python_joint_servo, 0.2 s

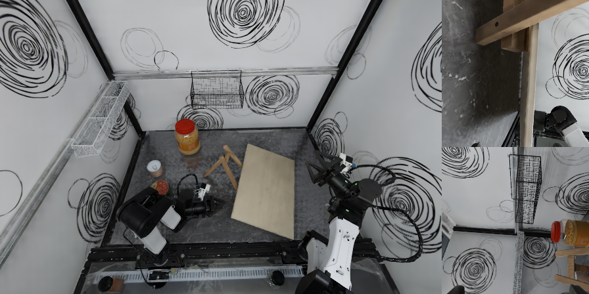R joints -39 37 31 23 -69 102, 246 -296 345, 85 52 9, 9 2 -100, 71. L joints -35 94 10 67 47 -71, 190 45 76, 19 -95 -26, -1 -26 96, 48. Camera -139 53 895, 64 -1 -77, -3 -100 -1
right.servo_j([-0.673, 0.645, 0.543, 0.393, -1.197, 1.777])
right.gripper.move(0.071)
left.servo_j([-0.603, 1.647, 0.175, 1.169, 0.816, -1.244])
left.gripper.move(0.048)

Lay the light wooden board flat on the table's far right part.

right.servo_j([-0.682, 0.651, 0.519, 0.387, -1.224, 1.779])
right.gripper.move(0.070)
left.servo_j([-0.612, 1.661, 0.174, 1.265, 0.829, -1.268])
